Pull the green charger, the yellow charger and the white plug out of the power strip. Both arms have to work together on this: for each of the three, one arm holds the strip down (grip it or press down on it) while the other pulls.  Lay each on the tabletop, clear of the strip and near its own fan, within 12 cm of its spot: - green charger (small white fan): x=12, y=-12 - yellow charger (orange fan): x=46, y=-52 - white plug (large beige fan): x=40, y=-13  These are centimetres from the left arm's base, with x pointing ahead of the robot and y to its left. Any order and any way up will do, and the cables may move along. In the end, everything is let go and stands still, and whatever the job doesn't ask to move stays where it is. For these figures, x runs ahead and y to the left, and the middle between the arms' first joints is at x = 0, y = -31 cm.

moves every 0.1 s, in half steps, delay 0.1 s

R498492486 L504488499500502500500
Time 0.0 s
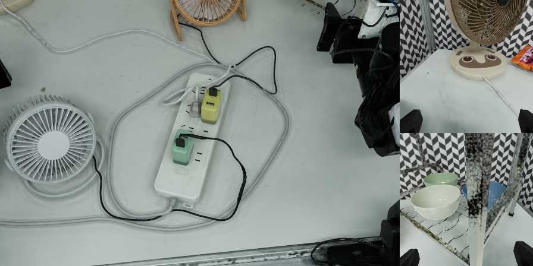C562 R562639387499512599600501500093 L402644369470516594595499530092

R499486473 L506478498498504501500
R494474448498496501500 L512458497497514505500
R488464431496490499500 L518444497496524507500
R488476441494490500500 L519458501494526508500
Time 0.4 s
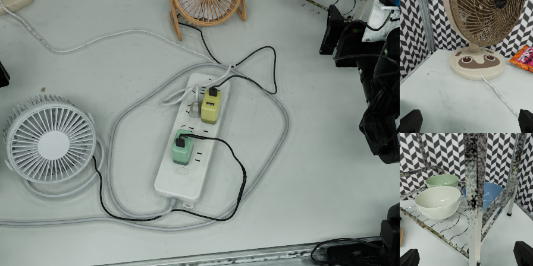C562 R562633381498509600600501502093 L403639367473516595596500527092

R476494440483476498500 L530460502489534511500
R461520438472464495500 L544464501481544513500
R444528428465452495486 L558456493482550517500
R433526427465448495486 L570452490482554517500
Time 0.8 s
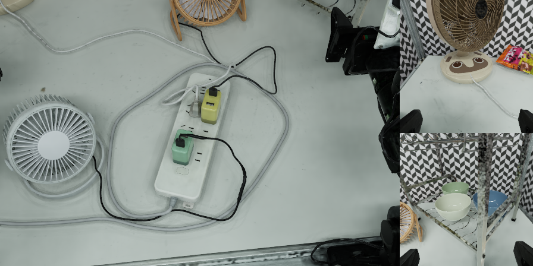C562 R558625371485508599599502515087 L407630367487518597599506512092

R420540432461444492476 L583476484478556518500
R413536438461444492484 L586492479476558517500
R436526455471458493491 L566502482481542513500
R433514452476458496484 L567500480485542512493
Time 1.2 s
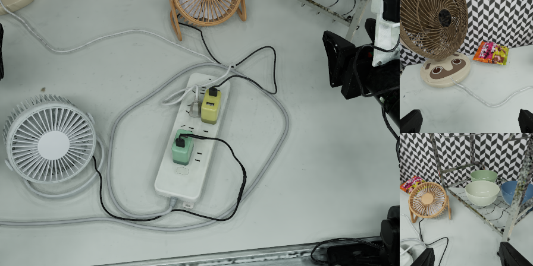C562 R547627362462522590593503538064 L416627364508527596598513488092

R430506448478456496484 L573494480487546514493
R441494458487464497491 L562484485493538512500
R438486454489460497484 L568476484495542512500
R435488449487458497484 L573480478495546514500
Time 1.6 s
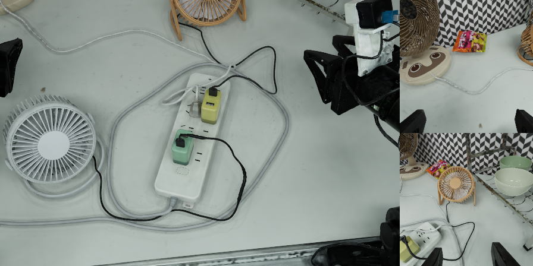C562 R539629357448530580585507553041 L424629362522536591594516471086

R447486456489464499491 L562480483497538511500
R442482453489460499484 L565480480497540511493
R437486449487458499484 L570482477495544512493
R447488456489464499491 L559478482498538509500
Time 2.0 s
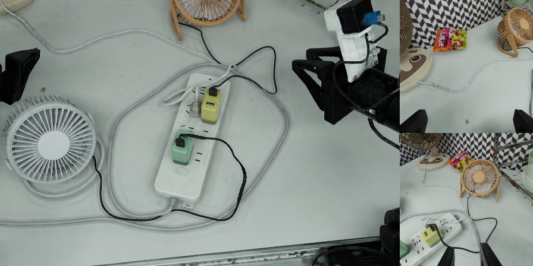C562 R530628350434536566573511567018 L433629359536542583587518454079

R441488451489462499488 L565482480496540509500
R437492451487458499488 L570490477493544512500
R424504448485450500490 L584490473491552513492
R419516451485446500500 L585488471491554513492
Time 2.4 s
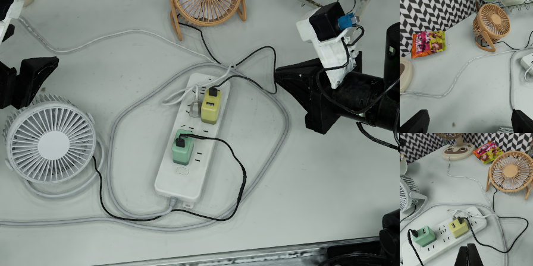C562 R521629343423541549559516579000 L442629356548548573575520437076

R428536463486446502500 L585492469489556513493
R434540476491446505500 L586496465489556513500
R442542491500460508500 L579500464489552513494
R443544497507472511500 L571500462490548511500
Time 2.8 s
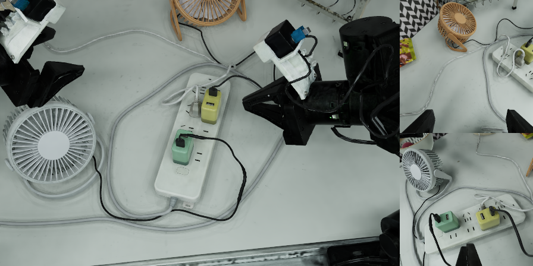C562 R511642340416549523541528587000 L454630353561557556555520419067

R452538498513484511500 L557500466492542508500
R460526505515490510500 L559502466492544508500
R466516513515496510500 L567506463490548509500
R476500517513500509500 L574512458488554509494
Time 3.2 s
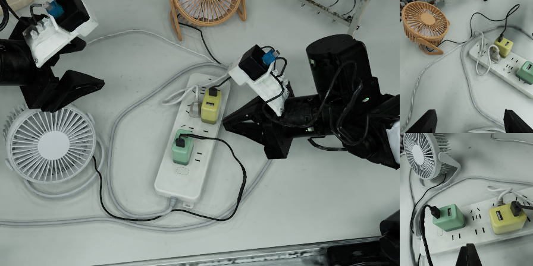C562 R506651338414548517533527590000 L462632349566564539537518409065

R485492512510500508500 L573518456486556510494
R492486508508500508500 L568524451486556510500
R495490503505500505500 L565526449486556510500
R496496501 L559528449488554507500
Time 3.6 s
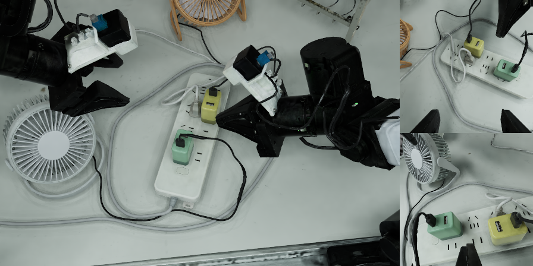C562 R504650340413545520533524591000 L472638344568572517512512401059

L552524453488548507500
L541518458489540505500
L534510464490534503500
L529506468492530500500
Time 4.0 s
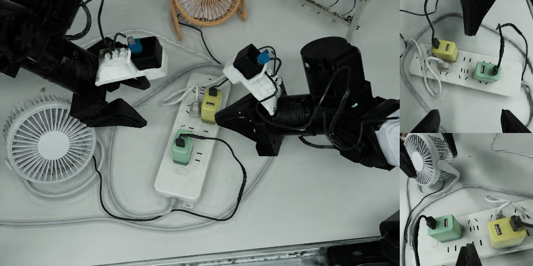C562 R504650340412544520533524591000 L478644339564577500492507401059

L526504472491526498500
L524502473491524498500
L522498475491522496500
L519494478493518496500
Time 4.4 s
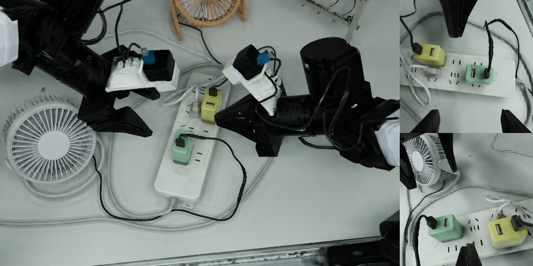C562 R504650340412544520533524591000 L480646337562578492482504402059

L519494478493516496500
L521496478491516496500
L523496477491516496500
L520494480493514496500
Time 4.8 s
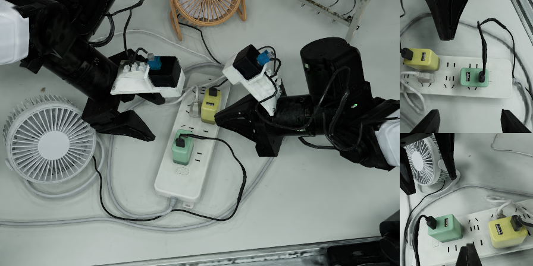C562 R504650340412544520533524591000 L482648336560579488477503403059

L514490482492510494500
L511488487492508494500
L511486489492506494500
L511486489494506493500
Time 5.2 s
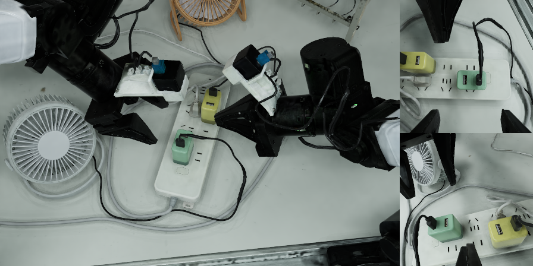C562 R504650340412544520533524591000 L482648336560579487475503403059

L511486487494506493500
L510490489495504495500
L508494492495504495500
L505498495
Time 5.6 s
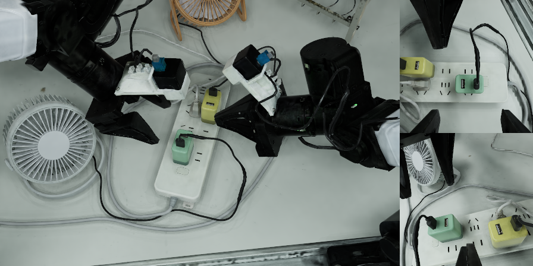C562 R504650340412544520533524591000 L484646335561577484473501404059

hold
hold
hold
hold
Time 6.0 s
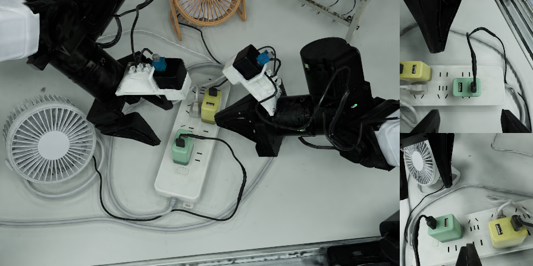C562 R504650340412544520533524591000 L484646334562576482472500404059

hold
R494508502
R488516503
R473536507
R462548512
R459548517505502505500 L504506501
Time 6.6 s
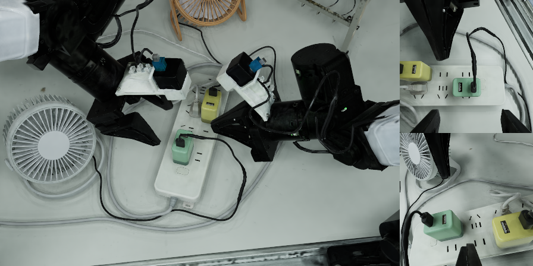C562 R501658339414548516532527591000 L484646334562576482472500404059

R461536523510504508500 L510512499
R472508526514504513500 L524532496
R480496524514504513500 L533552493
R492502517508504506500 L535574493
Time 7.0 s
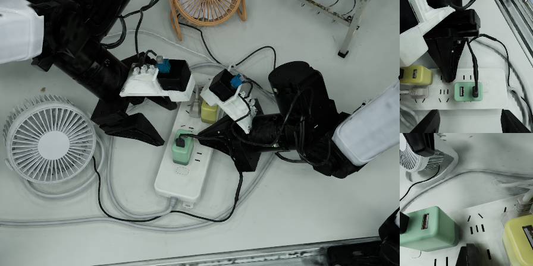C562 R496664340413546517531526591000 L487648334562576482470502405059

R496508509505504503500 L529586494499494504500
R509522502497506495500 L521574503501492504500
R519536493491508488500 L514556507504492501500
R519536493488506487500 L507532512504492501500
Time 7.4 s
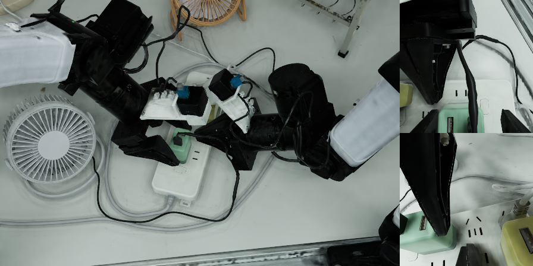C562 R496664341412543519531524592000 L491659331562576480470499405059

R517536493488506487500 L501520510504494501500
R517536493488506487500 L498516507503494503500
R517536493488506487500 L495516503501496504500
R517536493488506487500 L494516500500496506500
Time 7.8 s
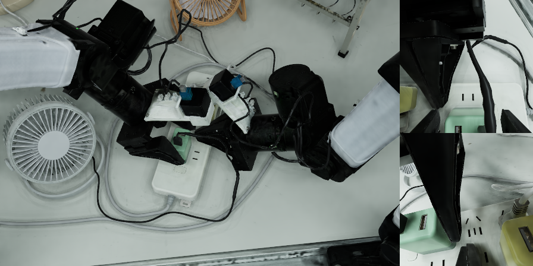C562 R496664341412543519531524592000 L492660333563575482471502404059

R529556484482508480500 L493518498500496506495
R539576477476510473500 L493516498500496506495
R548590471473512468500 L495512497499496504460
R559606464467514461500 L498504501501498502460
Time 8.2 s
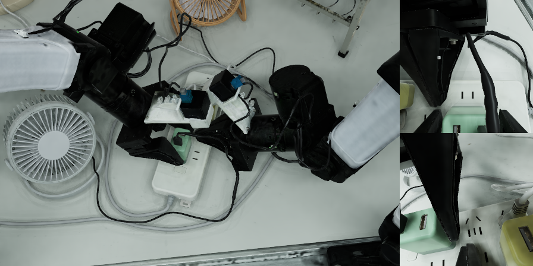C562 R496664341412543520532523592000 L491662333562577483473501404040

R559606464467514461500 L500500500500500500470
R559606464464512460500 L500500500500500500470
R557602466464512460500 L507488502501502496470
R557604464464512460500 L513476503501502489490
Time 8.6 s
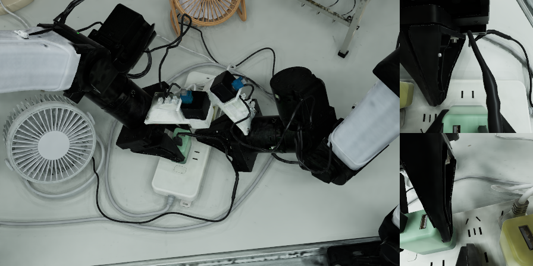C562 R496664341412542520532523592000 L491662333562577483473501404040

R556606462464512460500 L519464503504504484490
R556606462464512460500 L526450505505504480490
R557604464464512460500 L531440506506506476490
R557604464464512460500 L537428507506508469490
R559606464464512460500 L541416506508510467490
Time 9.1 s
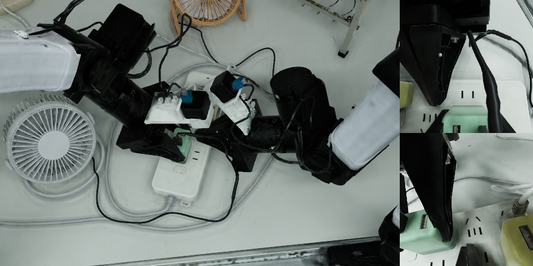C562 R496664341412542520532523592000 L491662333562577483473500404040

R559606464464512460500 L545406507509510463490
R559606464464512460500 L545394507509510463490
R557604464464512460500 L545382507509510463490
R557604464464512460500 L545372507509510463490
R557604464464512460500 L545364507509510463490
R548590471468510465500 L545364507511510462490
R537572478474508472500 L545364507510510460490
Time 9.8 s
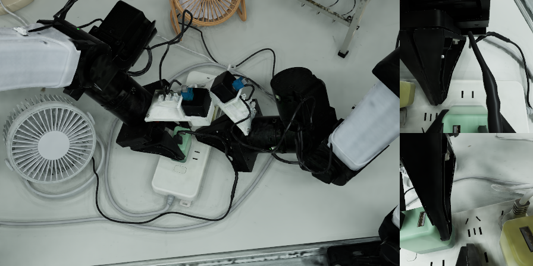C562 R496664341412542521532522592000 L494656334565574483472503404040

R537572478474508472500 L529404499507508471490
R530560482477506477500 L514444492500506484490
R525548487480506480500 L511458493499506488490
R520540489483504482500 L509458495499504488490
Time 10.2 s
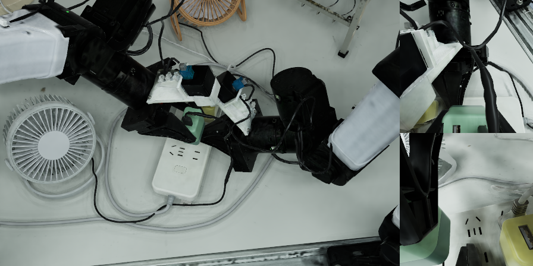C562 R496664341412542521532522592000 L496649334570570484471507405040

R516534490484502486500 L510458497501504487490
R512528493486502487500 L510458497501504487490
R511522495489502490500 L510460499503504489490
R507518496490502492500 L506466500504504491490
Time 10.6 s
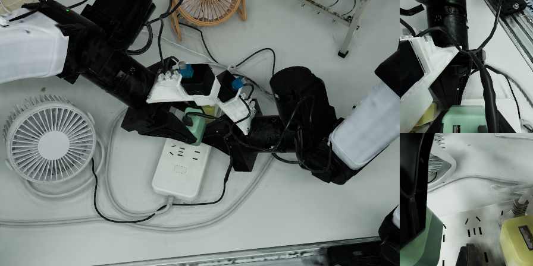C562 R496664341412543520532523592000 L497647333572568482470507405040

R506512498492500494500 L504476501505502495490
R502508499495500495500 L500492500
R502506499495500495500
R502506499495500495500 L498504501
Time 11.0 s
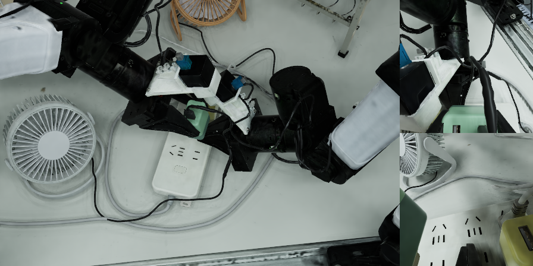C562 R496664341412543520532523592000 L497643334573566483470509405040

R502506501495500495500 L498504501
R502506501495500497500 L498504501
R502506499 L498504501
R502506499 L498504501
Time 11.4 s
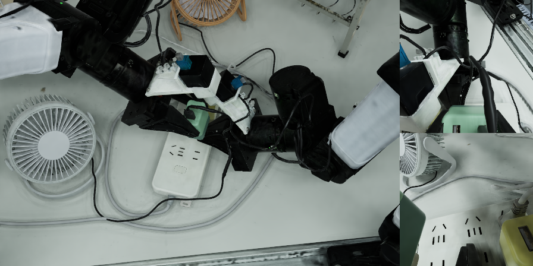C562 R496664341412543520532523592000 L497643334573566483470509405040

R501506498 L498504501
R501506498 L498504501
R503506497 L498504501
R503506497 L500504500
